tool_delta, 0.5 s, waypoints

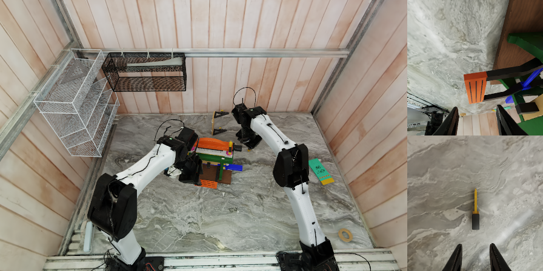R 218 828 615, 19 97 17, 69 -1 -73, 33. L -15 768 408, 43 90 -1, 16 -6 99, 45. Camera 887, 0 78 63, 100 0 0

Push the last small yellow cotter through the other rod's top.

R504494532504502501501 L501499502500500499501
